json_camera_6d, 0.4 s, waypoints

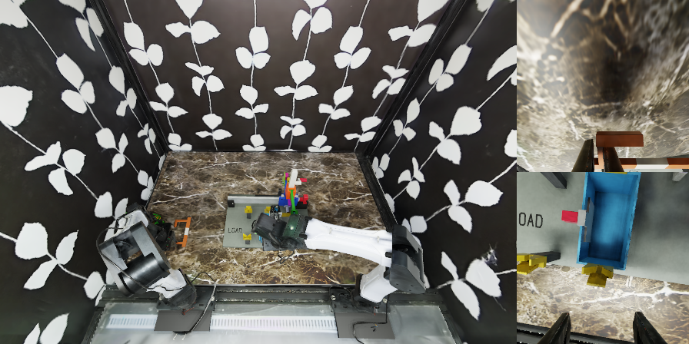R 55 253 767, -15 35 92, 99 -1 16, 51. L -339 284 843, 26 53 81, 1 -84 54, 8. Camera 883, 1 -63 -77
{"right": {"position": [0.055, 0.253, 0.767], "rotation": [-0.063, -0.936, 0.346, 0.987, -0.007, 0.159], "gripper": 0.051}, "left": {"position": [-0.339, 0.284, 0.843], "rotation": [-0.965, 0.136, 0.224, 0.008, -0.839, 0.544], "gripper": 0.008}}

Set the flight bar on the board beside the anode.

{"right": {"position": [0.059, 0.271, 0.751], "rotation": [-0.027, -0.950, 0.310, 0.939, 0.082, 0.333], "gripper": 0.051}, "left": {"position": [-0.322, 0.246, 0.847], "rotation": [-0.910, -0.109, 0.400, 0.265, -0.894, 0.361], "gripper": 0.000}}
